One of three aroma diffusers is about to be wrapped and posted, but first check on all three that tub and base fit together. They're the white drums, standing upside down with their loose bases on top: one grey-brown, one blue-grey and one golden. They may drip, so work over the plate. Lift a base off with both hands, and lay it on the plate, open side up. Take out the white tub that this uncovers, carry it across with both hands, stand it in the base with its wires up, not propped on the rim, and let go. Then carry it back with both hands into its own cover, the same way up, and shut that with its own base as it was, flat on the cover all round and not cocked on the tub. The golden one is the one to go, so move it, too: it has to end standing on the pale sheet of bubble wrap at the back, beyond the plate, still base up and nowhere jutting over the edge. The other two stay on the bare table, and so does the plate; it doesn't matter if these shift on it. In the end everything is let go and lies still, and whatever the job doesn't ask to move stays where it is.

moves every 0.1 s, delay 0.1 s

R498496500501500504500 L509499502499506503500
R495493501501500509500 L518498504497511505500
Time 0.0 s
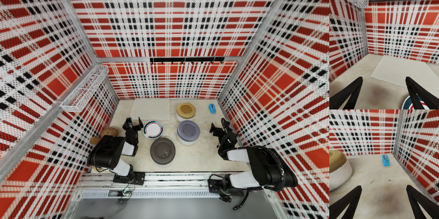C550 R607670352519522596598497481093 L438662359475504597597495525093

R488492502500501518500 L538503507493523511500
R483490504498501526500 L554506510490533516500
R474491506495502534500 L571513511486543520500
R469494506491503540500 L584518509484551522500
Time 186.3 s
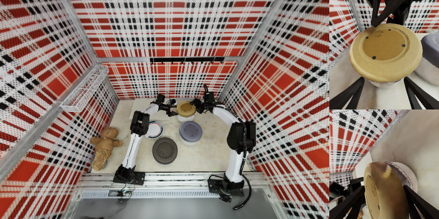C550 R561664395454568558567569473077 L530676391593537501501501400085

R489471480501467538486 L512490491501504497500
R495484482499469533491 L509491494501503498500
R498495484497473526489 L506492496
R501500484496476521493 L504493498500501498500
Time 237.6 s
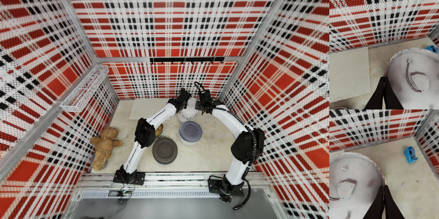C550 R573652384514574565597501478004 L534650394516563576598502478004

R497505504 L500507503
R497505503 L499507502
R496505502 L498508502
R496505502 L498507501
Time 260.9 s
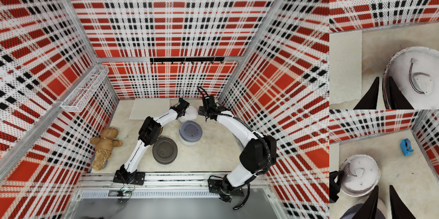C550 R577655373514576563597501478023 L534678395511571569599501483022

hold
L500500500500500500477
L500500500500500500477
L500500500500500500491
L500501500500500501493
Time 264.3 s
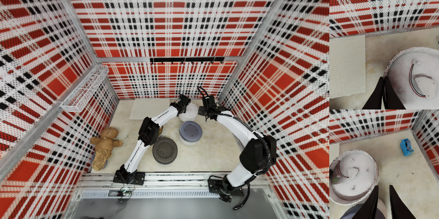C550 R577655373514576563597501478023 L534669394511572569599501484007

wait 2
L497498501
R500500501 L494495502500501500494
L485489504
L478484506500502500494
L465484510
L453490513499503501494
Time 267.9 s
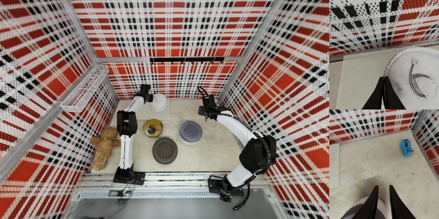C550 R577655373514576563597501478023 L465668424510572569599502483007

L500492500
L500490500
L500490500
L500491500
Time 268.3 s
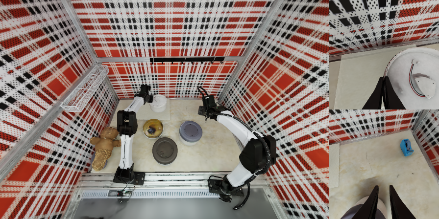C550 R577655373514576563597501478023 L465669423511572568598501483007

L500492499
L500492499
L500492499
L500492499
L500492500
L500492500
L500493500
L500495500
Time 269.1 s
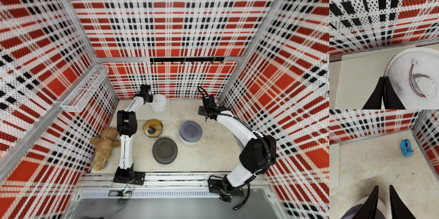C550 R577655373514576563597501478023 L465668423511572569598501483007

L500498500
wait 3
L500503501
L500504501
L499509502
L499514502
L499520502
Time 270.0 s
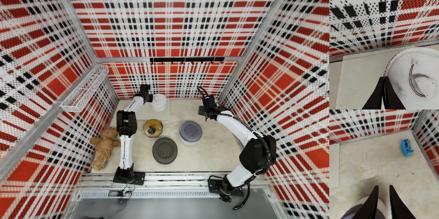C550 R577655373514576563597501478023 L465667424511571569598501483007

L499526502
L499527502
L499526502
L499524503
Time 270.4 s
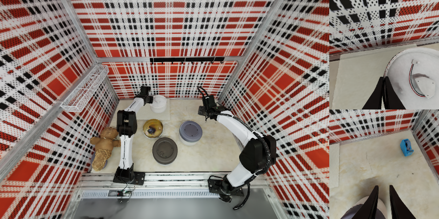C550 R577655373514576563597501478023 L465671423511571569598501483007

L499523502
L499518503
L499516503
L499514502
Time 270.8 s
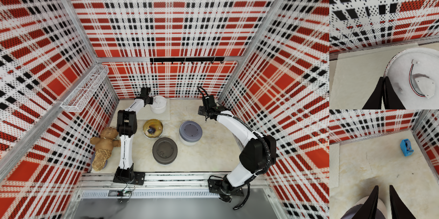C550 R577655373514576563597501478023 L465674423511571570598501483007

L498515501
L498516501
L498516501
L498515501
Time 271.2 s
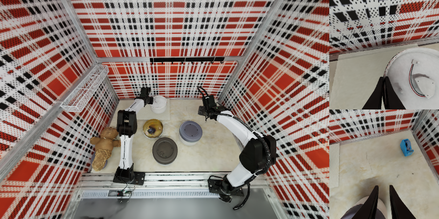C550 R577655373514576563597501478023 L465673424511570571598501483007

L499515500
L499516500
L499515499
L499513499
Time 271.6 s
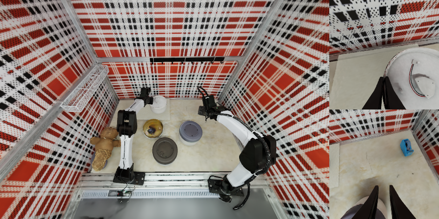C550 R577655373514576563597501478023 L465675424511570571598501483007

L500508499
L500505499
L500505499
L500505498
L500505498
L499504498
L499504498
L499504498
L499504498
L500504498
L500504498
L499504499
L500504499
L500503499
L500503499
L500503499
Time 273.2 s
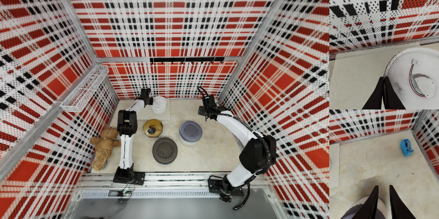C550 R577655373514576563597501478023 L464676424512570570599501483007

L500503498498500500516
L500503498498500500516
L500490497498500500513
L499477496
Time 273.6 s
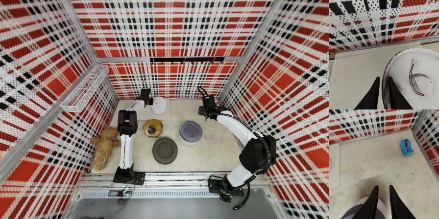C550 R577655373514576563597501478023 L464677424511571569599501483021

L499463498
L500454500501500500500
L500463499
L499477496
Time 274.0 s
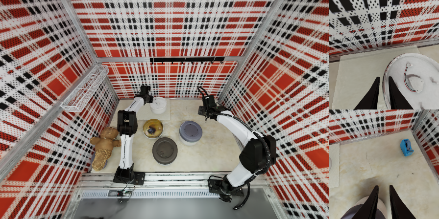C550 R577655373514576563597501478023 L465669425512570570599501483021

L499491493
L499492493
L500490495
L500489497
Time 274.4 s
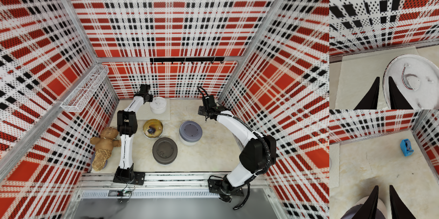C550 R577655373514576563597501478023 L464668424511572569599501483021

L500488497
L500487498
L500487499
L500486500
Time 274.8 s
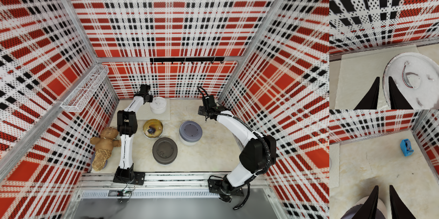C550 R577655373514576563597501478023 L464669424511573568599501483021

L500487501
L500491501
L500496501
hold
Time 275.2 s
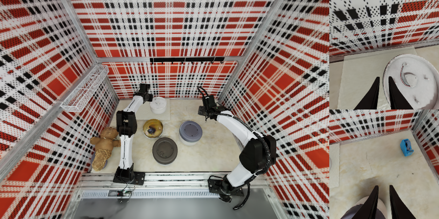C550 R577655373514576563597501478023 L464665423511571569599501483021

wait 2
R496496498501497495500 L500496500
R492491496503495491500 L500493500
R477487492505488482500 L501485496500502501500
R462485487506483475500 L502480493500504501500
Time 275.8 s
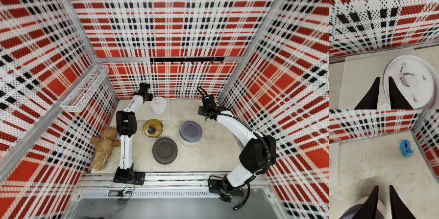C550 R576655373515576564598497480023 L464663424511571570599501483021

R442481478508475468500 L502486481497510503500
R433476474511471463500 L503492472495516504500
R431473470514469462508 L503506458492523506500
R432472469515469461508 L502522448488528507500
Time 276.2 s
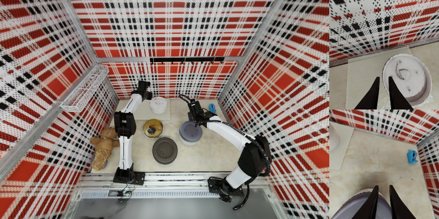C550 R555655366516568571595469509025 L465656420516571569597504474021

R434473466517469462522 L503536441486531507500
R434473464518469463518 L505541440487533506500
R433475460518469464526 L508542438490533504500
R432475458519469465518 L509538438493534502500
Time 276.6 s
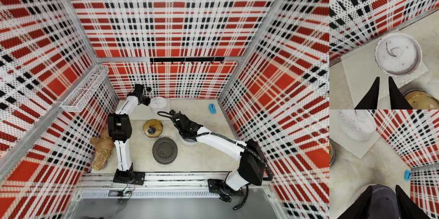C550 R529653353507554584567435536052 L465662403527579555586506449021

R432478455520468466517 L509536440496533500500
R433485452519468466508 L509534443498532498500
R441492456518471469500 L508534449499528497507
R447495461516474473500 L507533455499524496507
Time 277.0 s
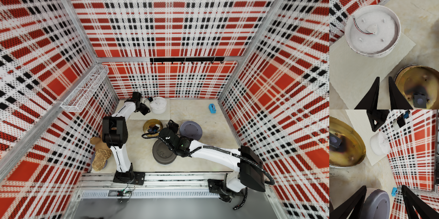C550 R506648337488540591527413542073 L466672385540583540567503426022

R464498472513482480500 L506527466499517496505
R476498481510488487500 L505522475499512496500
R489497491507495493500 L504514485499508496500
R496498496504499496500 L504509490499505497500
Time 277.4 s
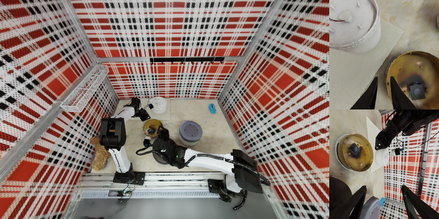C550 R493648327475533591501406535073 L467679375546583532555502416028

R500499498503500498500 L503507492498503497500
R500500498 L503508491497502497500
R500499498 L503508491497502497500
R501500497 L503508491497502497500
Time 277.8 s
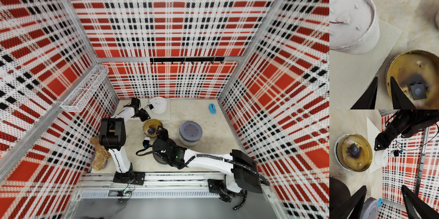C550 R492648327474532591499406533073 L467679375547582533553503415028

R501501497 L502508492497501497500
R501502498 L502506494498500498500
R500500499 L501503497
hold
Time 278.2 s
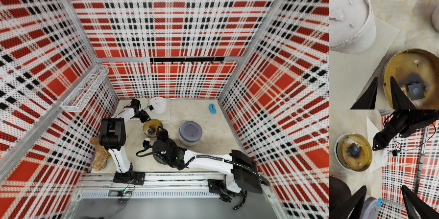C550 R493648327475531592498405532073 L468681373549582530552500415028

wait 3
L499504501
L499509503
L499518503
L499526502
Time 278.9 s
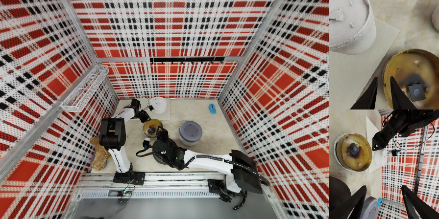C550 R493648327475531592498405532073 L468681374550581531552501415028

L498530500
L498532500
L499527500
L499521500
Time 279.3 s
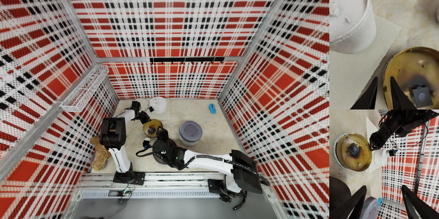C550 R493648327475531592498405532073 L468686374550581532552502415028

L499515500
L499514500497500500500
L499515498496500500500
L499515498496500500500
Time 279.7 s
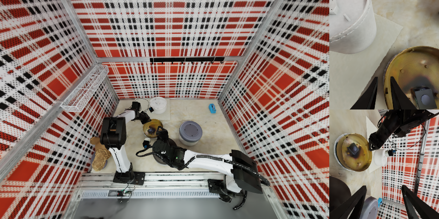C550 R493648327475531592498405532073 L468687374550580533552503415028

L499513498497500501500
L500508499
L500502500
hold
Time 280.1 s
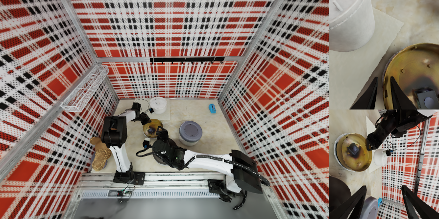C550 R493648327475531592498405532073 L468690374550581531552500415028

hold
L500501500499500500471
L500501500499500500471
L500501500500500500488
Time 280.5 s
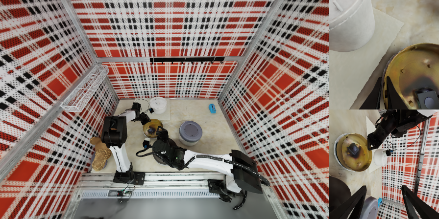C550 R493648327475531592498405532073 L468690374550581531552500415008

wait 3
L500494500
L499487500
L499479498499499501497
L499471498498497501497
L498461497494491502497
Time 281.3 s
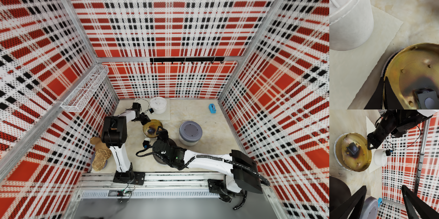C550 R493648327475531592498405532073 L467690373549582528552498415004

L498453495491485502497
R500500500 L499442489485476504497
R500501500 L502436483481470505497
R500501499499500500511 L504437480481469505497
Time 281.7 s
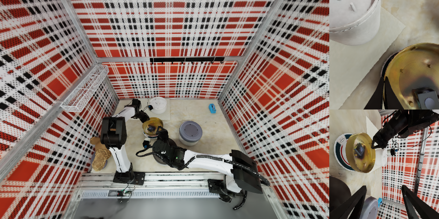C550 R493648327475531592498405532073 L466683372544586526561492421004

R500501500499500500511 L503441477482470505497
R500500499499500500510 L500455479486477504497
L500464483491483503497
L499474486496490502497
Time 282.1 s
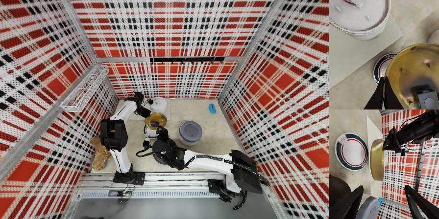C550 R493648326475532592498405532086 L469668370533592521580484442004

R499498500 L498478490499494501497
L499478494502496500497
L499477497503497500497
L500477499504498500497
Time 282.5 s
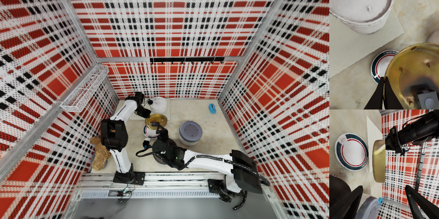C550 R493648326475532592498405532087 L469667367531594516583481448004

L500477499505498500497
L501479500505499499497
L501485500504499499497
L501495500
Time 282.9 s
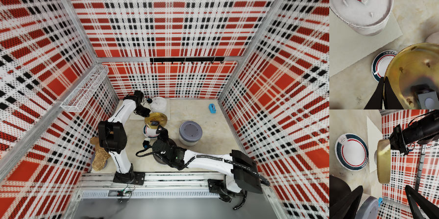C550 R493648326475532592498405532087 L468662367531593521584483449004

L501502500
L501504500
L501504500
L500504500
L500504500
L500504500
L500504500
L500504500
L500504500
L500504500
L500504500
L500504500
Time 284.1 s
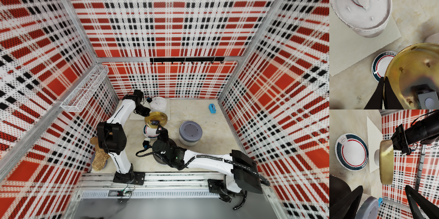C550 R493648326475532591498405532087 L469661367531593522585484449004

L500503500
L500502500
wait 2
R498498503
R496497505
R494497512499499500500
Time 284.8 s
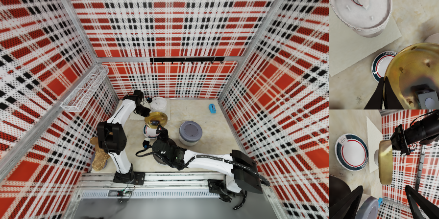C550 R492647326475532592499405532087 L469661367531593522585484449004

R494501517
R494508522
R496512527499500497500
R497515526499500497500
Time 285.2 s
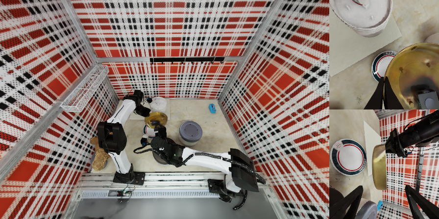C550 R489645329473531591501406533087 L469661367531593521585484449004

R496515525
R496512519
R497509516501500500500
R498505511
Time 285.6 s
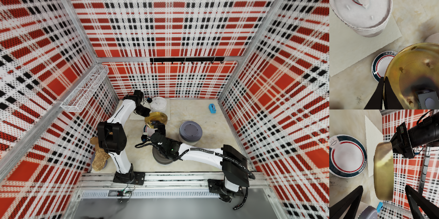C550 R488651336475534591498406535087 L469661367531593521585484449004

R499502508
R499500506
R500499506
R501500506
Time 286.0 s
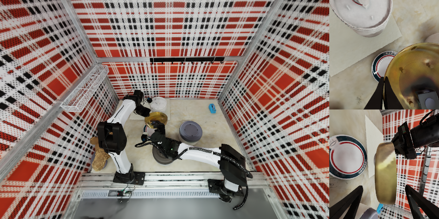C550 R488652337474534591499406535087 L469661367531593521585484449004

R501500506
R501501505
R500501503
hold
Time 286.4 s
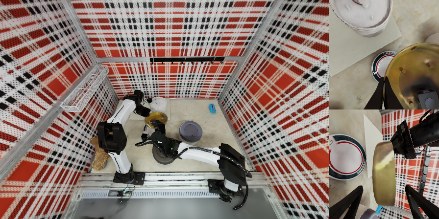C550 R488651339475533591499406534087 L469661367531593521585484449004

hold
hold
hold
R500500500500500500460
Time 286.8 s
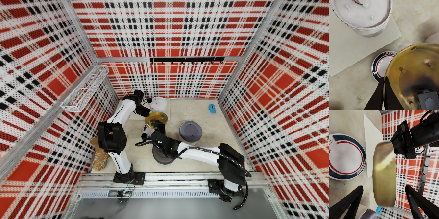C550 R488652339475533591499406534087 L469661367531593521585484449004

R500500500500500500460
R500500500500500500460
R500500500500500500460
R500500500500500500461
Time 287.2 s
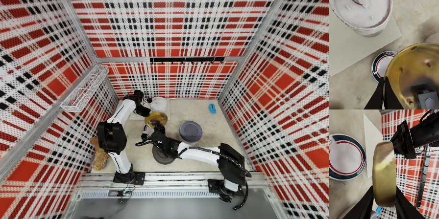C550 R488652339475533591499406534037 L469661367531593521585484449004

R500500500500500500465
R500500500500500500465
R500500500500500500465 L500499500499500500527
L500498500499500500527
